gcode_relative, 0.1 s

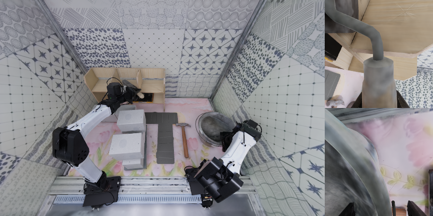R 125 -436 160, 19 -6 -98, -96 20 -20, 59. L 494 64 294, 66 -69 -30, 18 -24 95, 29. Camera -75 -44 804, 63 -6 -78, -10 -100 0

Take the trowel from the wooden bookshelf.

T1 G91 G1 X0.0 Y0.0 Z0.0 A0.0 B0.0 C0.0 S65.0
T2 G91 G1 X-1.3 Y1.0 Z11.2 A-0.2 B-1.9 C-0.1 S0.0
